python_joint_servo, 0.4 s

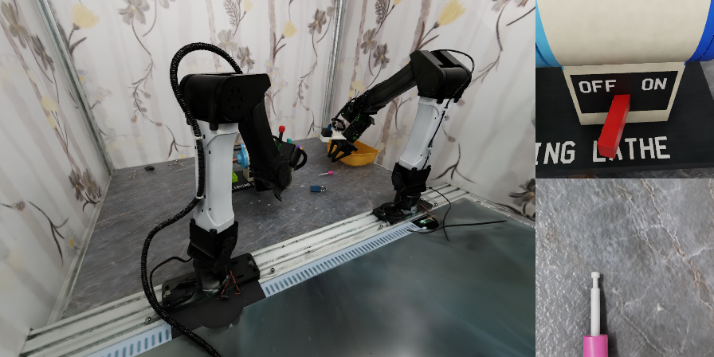R joints -8 89 55 -43 -29 -82, 309 -265 78, 25 45 -86, 96 -25 15, 33. L joints -58 99 35 21 -47 -35, 294 59 56, 88 -6 -46, -7 -100 0, 27. Camera -328 326 430, 80 -37 -48, -42 -91 0
right.servo_j([-0.145, 1.550, 0.955, -0.752, -0.498, -1.436])
right.gripper.move(0.033)
left.servo_j([-1.012, 1.727, 0.610, 0.372, -0.818, -0.607])
left.gripper.move(0.027)

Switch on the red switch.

right.servo_j([-0.190, 1.609, 1.023, -0.918, -0.462, -1.507])
right.gripper.move(0.034)
left.servo_j([-1.014, 1.747, 0.625, 0.384, -0.887, -0.616])
left.gripper.move(0.026)
